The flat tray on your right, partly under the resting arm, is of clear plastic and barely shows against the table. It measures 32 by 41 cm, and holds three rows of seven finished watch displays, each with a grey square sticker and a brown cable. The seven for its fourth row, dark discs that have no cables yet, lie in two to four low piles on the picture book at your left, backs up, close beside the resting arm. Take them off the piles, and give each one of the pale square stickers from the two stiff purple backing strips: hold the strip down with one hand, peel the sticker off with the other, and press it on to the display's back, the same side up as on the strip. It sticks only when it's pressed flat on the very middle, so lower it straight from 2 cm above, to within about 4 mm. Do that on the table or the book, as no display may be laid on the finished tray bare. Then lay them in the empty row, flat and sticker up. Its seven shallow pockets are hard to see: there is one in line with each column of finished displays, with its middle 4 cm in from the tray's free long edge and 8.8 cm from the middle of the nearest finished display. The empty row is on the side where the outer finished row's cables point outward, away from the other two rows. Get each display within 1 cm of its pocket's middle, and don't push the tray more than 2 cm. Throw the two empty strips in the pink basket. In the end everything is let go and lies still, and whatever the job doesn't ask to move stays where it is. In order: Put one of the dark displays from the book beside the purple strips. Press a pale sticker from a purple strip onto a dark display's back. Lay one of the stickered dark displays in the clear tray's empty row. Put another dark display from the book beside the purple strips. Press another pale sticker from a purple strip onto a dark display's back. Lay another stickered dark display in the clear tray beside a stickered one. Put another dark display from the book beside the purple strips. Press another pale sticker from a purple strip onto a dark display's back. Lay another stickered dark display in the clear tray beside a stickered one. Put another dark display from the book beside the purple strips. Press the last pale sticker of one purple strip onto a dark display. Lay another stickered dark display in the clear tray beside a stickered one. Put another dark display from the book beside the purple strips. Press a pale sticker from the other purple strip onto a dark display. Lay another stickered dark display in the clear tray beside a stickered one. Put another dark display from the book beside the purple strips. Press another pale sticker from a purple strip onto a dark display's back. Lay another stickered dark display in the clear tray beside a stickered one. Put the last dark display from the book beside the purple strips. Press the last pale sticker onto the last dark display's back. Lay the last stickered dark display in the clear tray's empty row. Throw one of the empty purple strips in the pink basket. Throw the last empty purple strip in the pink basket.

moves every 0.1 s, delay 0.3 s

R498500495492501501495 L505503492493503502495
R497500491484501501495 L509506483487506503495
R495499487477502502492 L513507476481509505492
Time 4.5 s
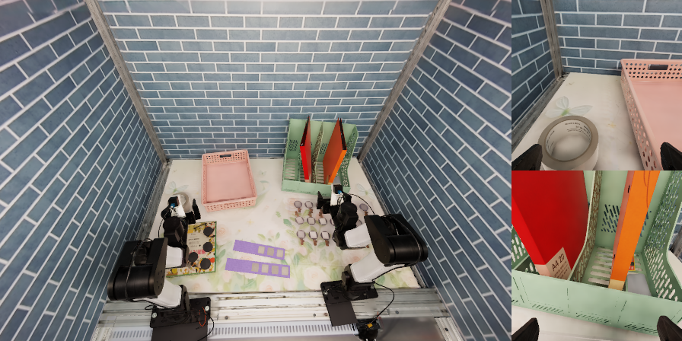C549 R586692390501516599599487501092 L424686371483511598598496518091

R495506487472503502492 L516514472477512506492
R496522483465504502492 L518528471471513507492
R498532478461504501492 L518532470468513507492
R499529475461504501492 L517528470468513507492
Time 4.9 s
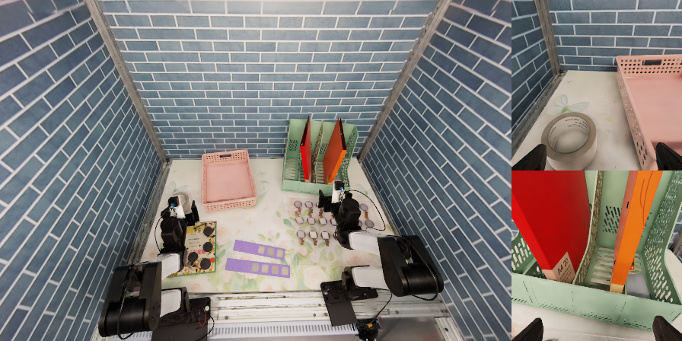C549 R584685388500522598599488502084 L426683366487517598599500513083

R498522474463505501492 L518523469469513507492
R497516473465505501492 L518522467470513507492
R497513472466504501492 L518521466470514507492
R499514471466504501492 L519519464471514507492
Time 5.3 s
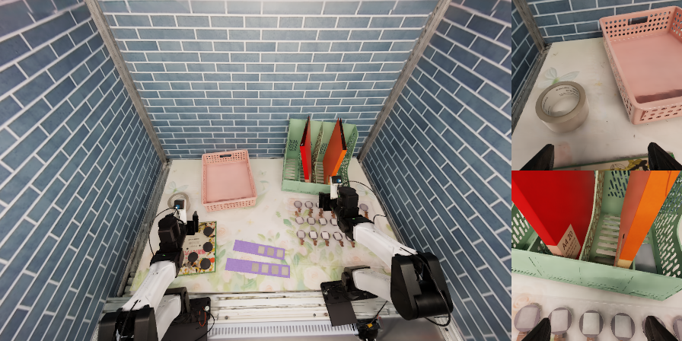C549 R583689384501550586600491504072 L431688358495541591600508502071

R498514470465504501492 L518516464472514506492
R496512470466504502492 L518513464474514506492
R494509469466503502492 L517511464474513507494
R494507468467503502492 L517510464474513507500
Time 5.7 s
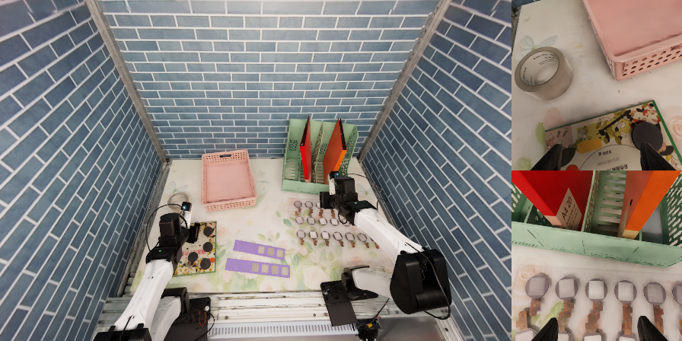C549 R581690380503573568600493502061 L436693350502564577598513487059

R494506467467502502492 L515510464474512507500
R494505467467502503492 L511509463475511508500
R493504466467502503492 L510509463475511508500
R493502466467503503492 L510507463475511508500
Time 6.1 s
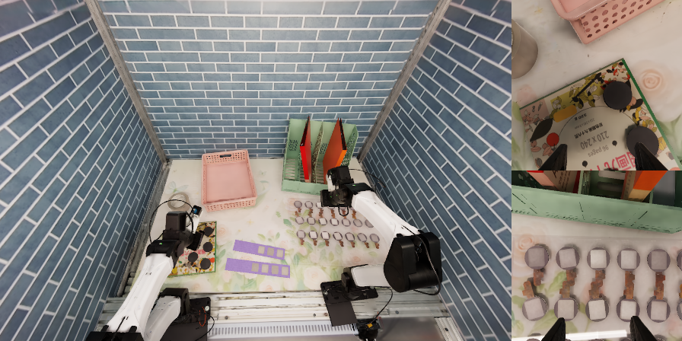C549 R580691375504589545600495501049 L442697341508581557594512469052

R494500465467503502493 L510506464475511508500
R496499470475502502500 L506503473482508506500
R498499474483502501500 L504502476484507505500
R500498478489501500500 L503501478486506505500
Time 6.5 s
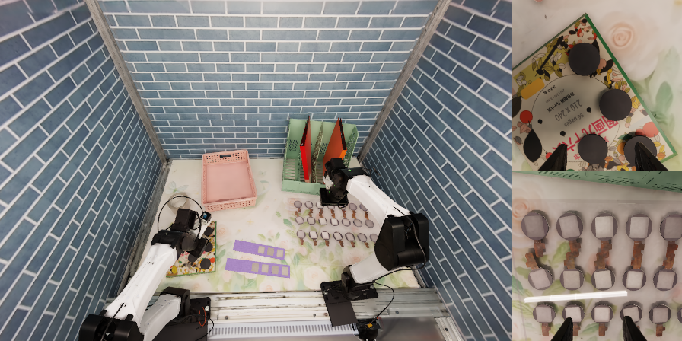C549 R578692370502598519600498500038 L447701331508594534589508455052

R500497485492501500500 L505500479486507505500
R500496489494500500500 L504498483490505504500
R499496491495500500500 L502498486491504504500
R499497492496500500500 L501498488492503503500
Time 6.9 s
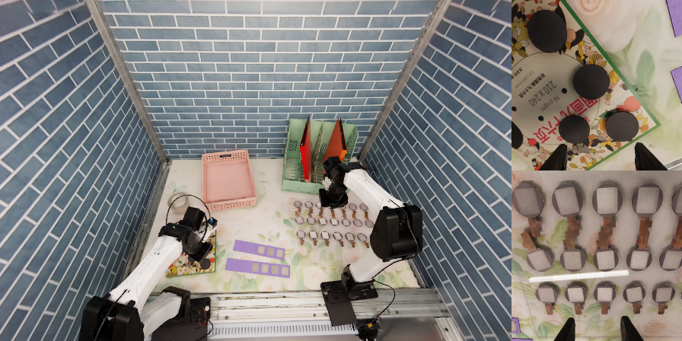C549 R578692366502600505600498499036 L450703325506598518585504447052

R500499494497500500500 L502498489492503503500
R500501496 L502498488492503503500
L502497488492503503500
L502497489492502503500
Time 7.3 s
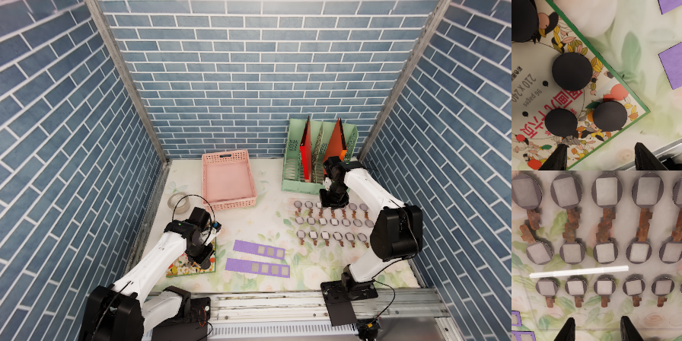C549 R578691364502600502600498498036 L452704321504600509582502443052

L501496492494501502500
L500496494496500502500
L499495495
L499495496
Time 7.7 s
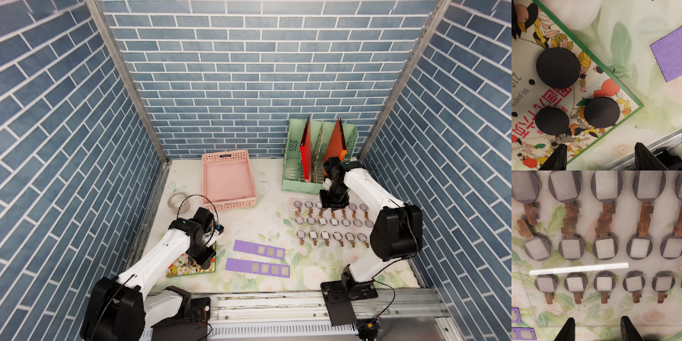C549 R578691363502600500600498498036 L453705319503600503580500440052

L499495496
L499495497
L499496497
L498498498
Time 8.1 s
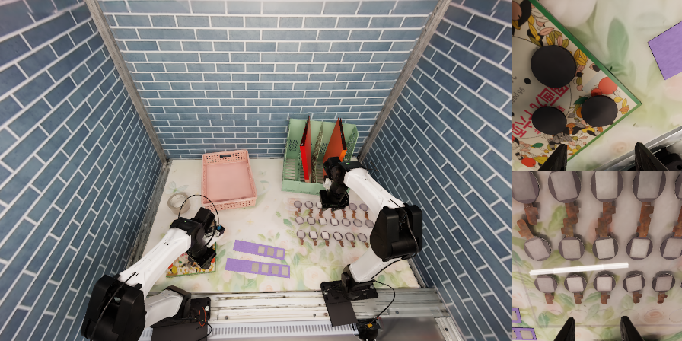C549 R578691363502600500600498498036 L453705319502600501579499439052

L499499498
hold
hold
hold
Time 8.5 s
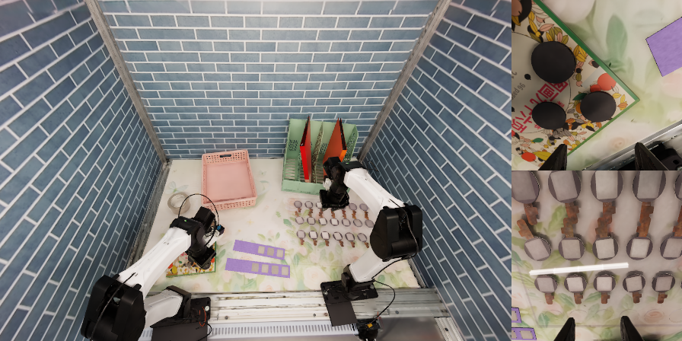C549 R578691363502600500600498498036 L453704318501600500580499440052

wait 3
L499511501
L498521501
L498523500
L498524499
L499521501
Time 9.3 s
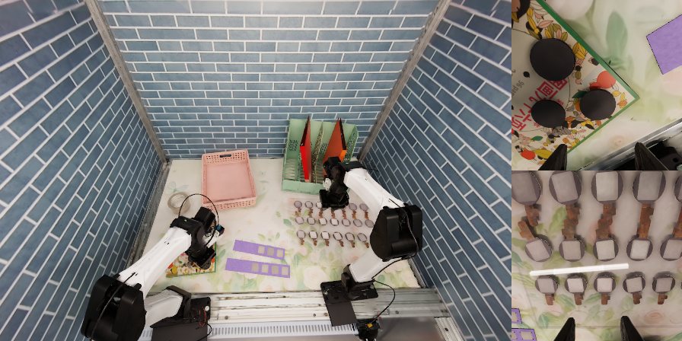C549 R578691363502600501600499498036 L453705318501600499580499440052

L499521501
L498519501
L498516500
L498514500
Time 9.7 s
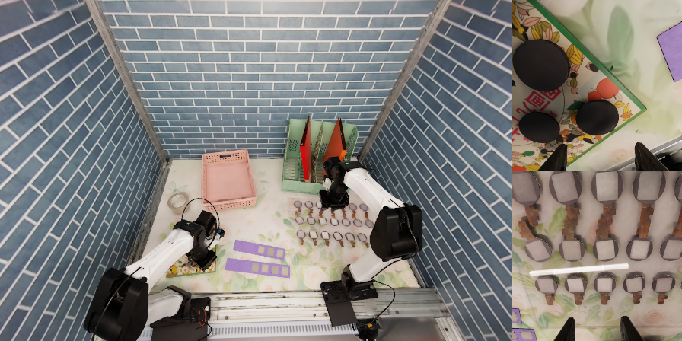C549 R578691363502600501600499498036 L453711317501600499580499440052

L498513499
L497513498
L497513497
L497512497
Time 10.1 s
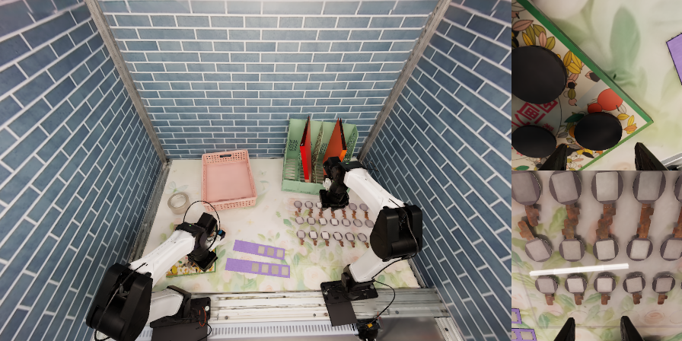C549 R577691363502600501600499498036 L453714318501600499580499440052

L497510497
L497508497
L497507496
L496506495
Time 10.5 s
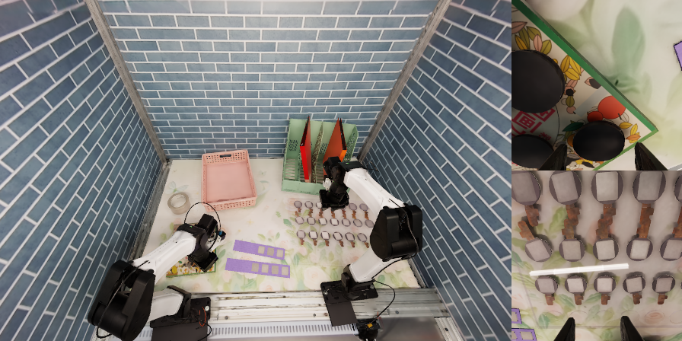C549 R577691363502600501600499498035 L453717318501600500580499440052

L496506495
L497505496
L498503498
hold
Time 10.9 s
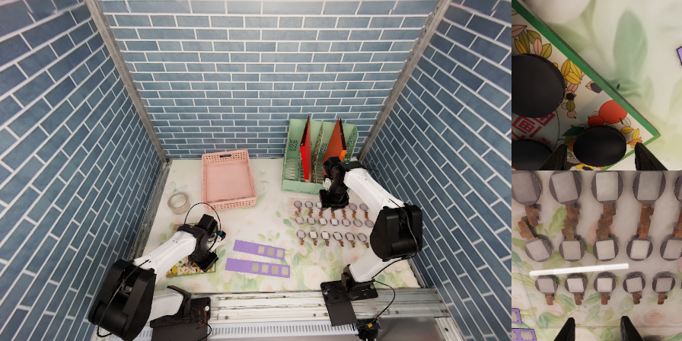C549 R577691363502600501600499498035 L453717318501600500580499440052

hold
hold
hold
L500499499
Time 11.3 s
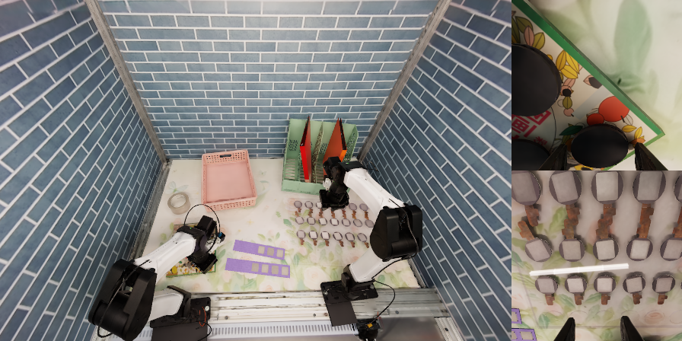C549 R577691363501600501600499498035 L452718317501600499580499440052

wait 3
L501499501500500499495
L501499501501500499495
L501499501501500499492
L501499501501500500492
L500499500500500500492
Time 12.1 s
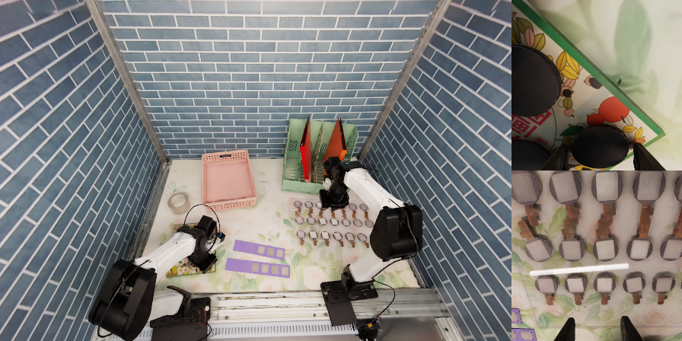C549 R577691363501600501600499498035 L452718317501600499580499440049

L500499500500500500492
L501499500500500500492
L501499501501500500492
L501499501501500500495
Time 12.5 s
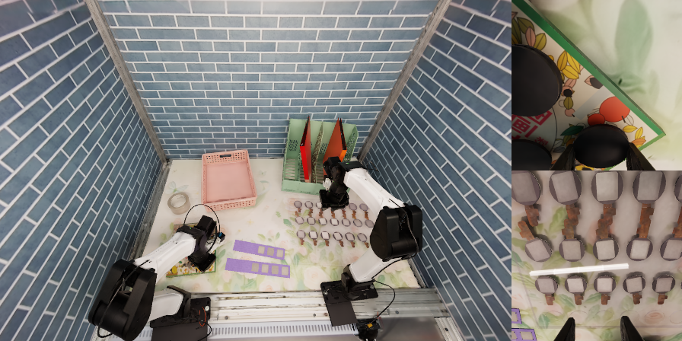C549 R577691363501600501600499498035 L452718318501600499580499440039

L500499501500500500495
L500500500500500500506
hold
L501497500
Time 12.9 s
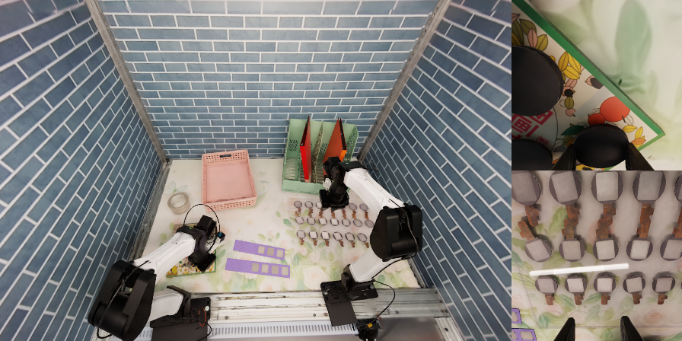C549 R577691363501600501600499498035 L452718318501600500580499440038

L500493500
L500483501
L500474501
L501469502
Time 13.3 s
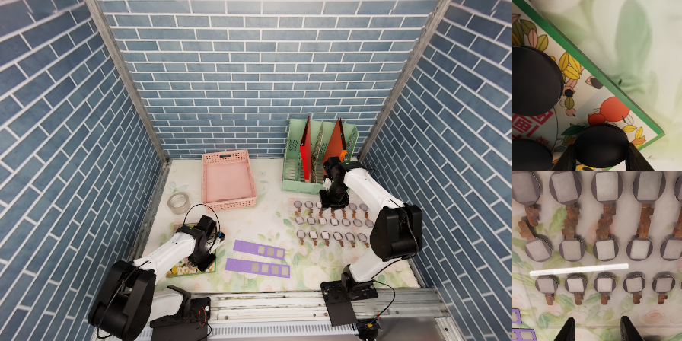C549 R577691363501600501600499498035 L452718318501600500580499440038

L500471499
L498482496
L498490495497500501500
L498495496
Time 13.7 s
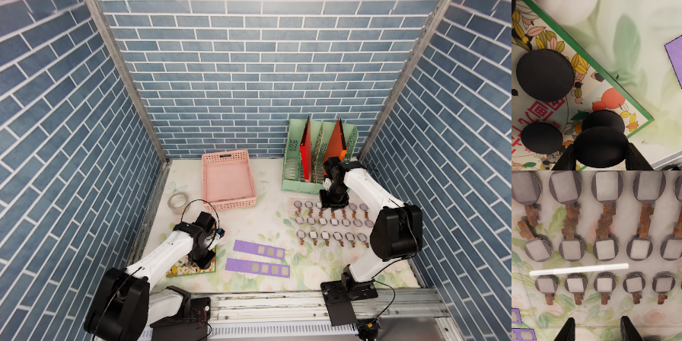C549 R578691363502600501600499498035 L453711319502600502580500440038

L499496498
L500496501
L501496502
L501497502
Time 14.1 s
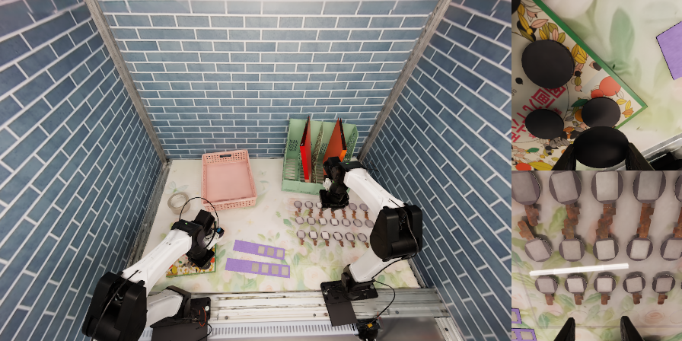C549 R578691363502600501600499498035 L452709318501600500580499440038

L501498501
hold
hold
hold
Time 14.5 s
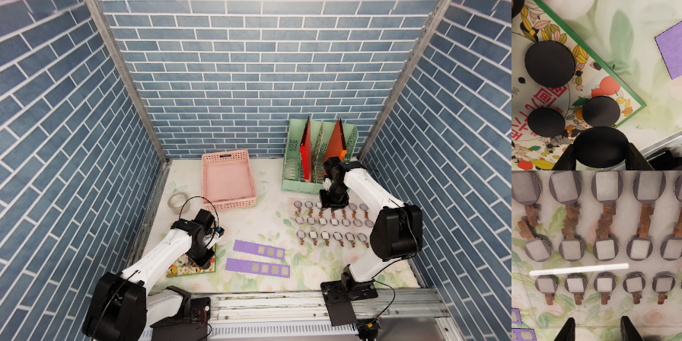C549 R578691363502600501600499498035 L452708318501600500580499440038

hold
L512500508
L525501514
L535501521
L539503523
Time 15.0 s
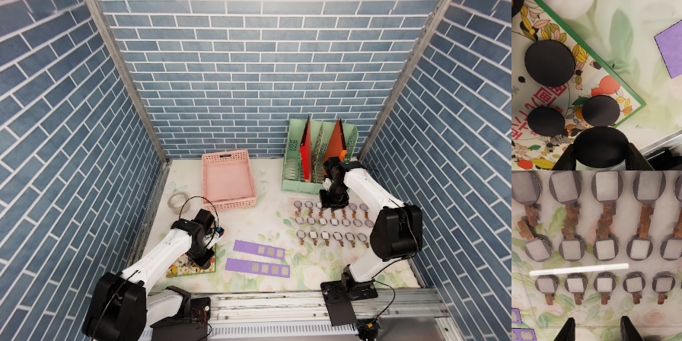C549 R578691363502600501600499498035 L452708318501600500580499439038

L540502525502496499500
L529502519502495499500
L529502519501495499500
L531503519500495499500
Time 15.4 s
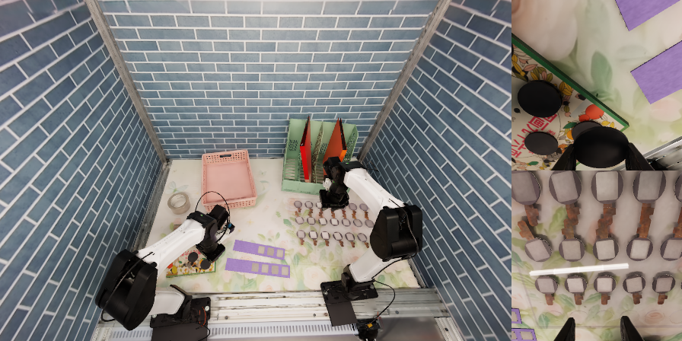C549 R578691363502600501600499498035 L462708323500600498577499436038

L538504522500497499500
L530504515
L529504515500497499500
L532503516500497500500
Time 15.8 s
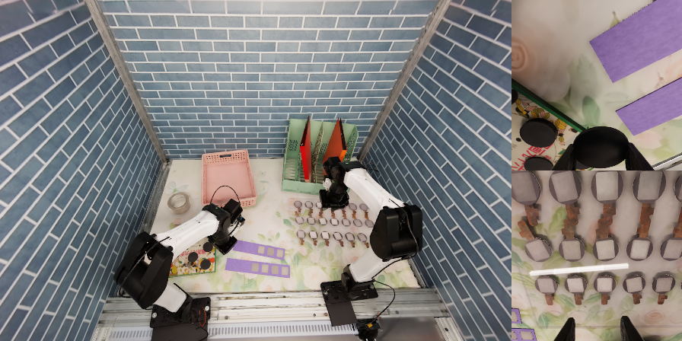C549 R578691363502600501600499498035 L473707331500600500578500438038

L538504519
L529505513
L527505512498497501500
L528505513498497501500
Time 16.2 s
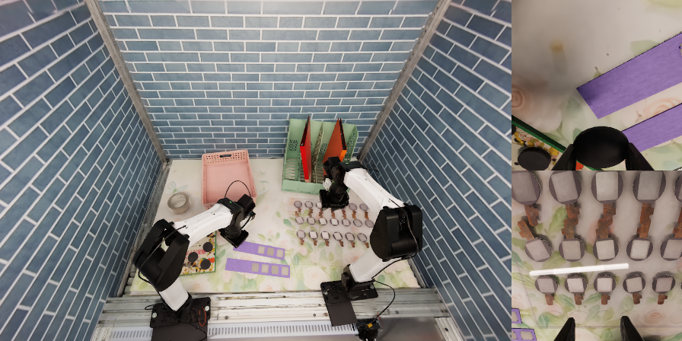C549 R578691363502600501600499498035 L484708337501600501578500438038

L536505517498497501500
L527506511498498501500
L526508510498498501500
L526510511497498502500
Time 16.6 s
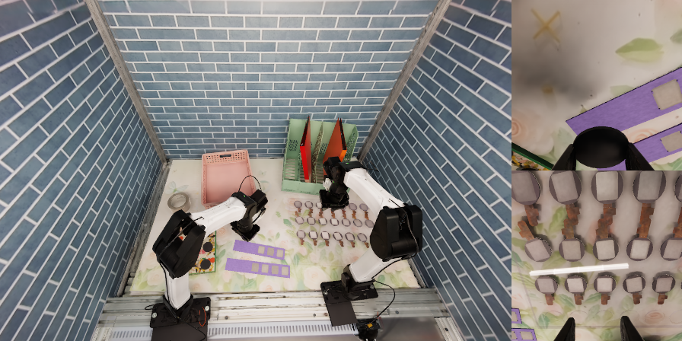C549 R578691363502600501600499498035 L494708343501600501579500438038

L530511514497498502500
L525512510497498502500
L514517502497498502500
L505521497497498502500
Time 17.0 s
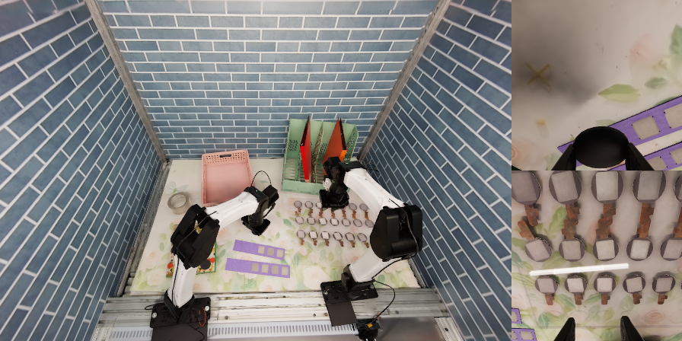C549 R578691363502600501600499498035 L504708350502600502579500438038

L502524496497498502500
L502525497498498501500
L502525497
L502524496
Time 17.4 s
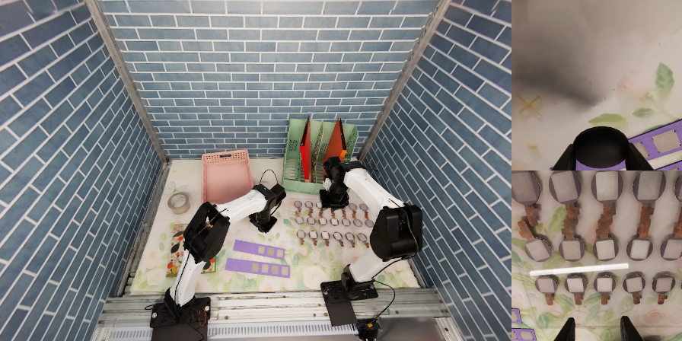C549 R578691363502600501600499498035 L510711353501600502579500439038

L502523496
L501523495497499502500
L500523494497500502500
L499522494497500502500
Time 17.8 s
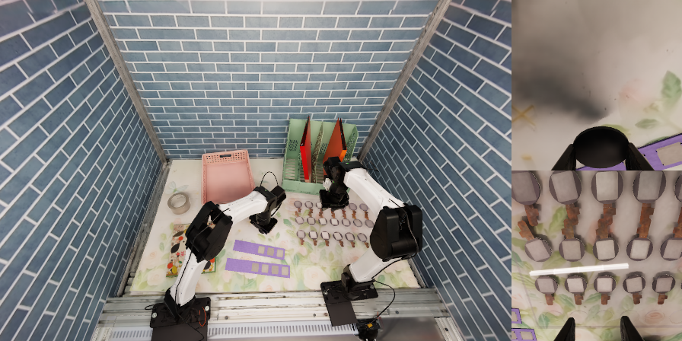C549 R578691363502600501600499498035 L510714353501600502580500439038

L499518494
L499516494
L498515494
L498515493498499502500
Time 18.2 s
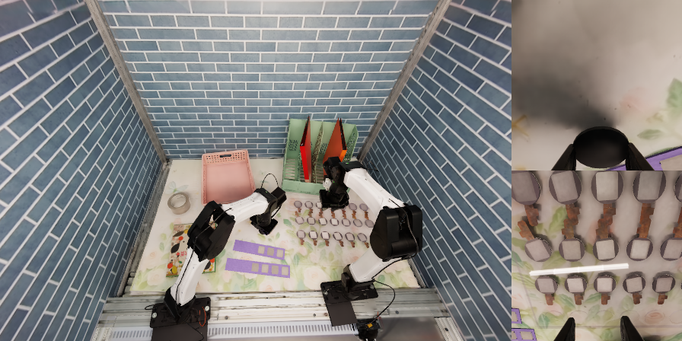C549 R578691363502600501600499498035 L511717353501600501580500439038

L498515493497499502500
L498514493497499502500
L498511495
L498507496
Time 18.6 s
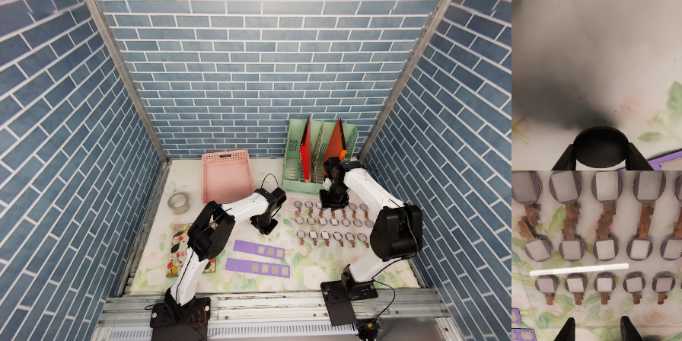C549 R578691363502600501600499498035 L511717353501600502580500439038

L500502498
hold
hold
hold
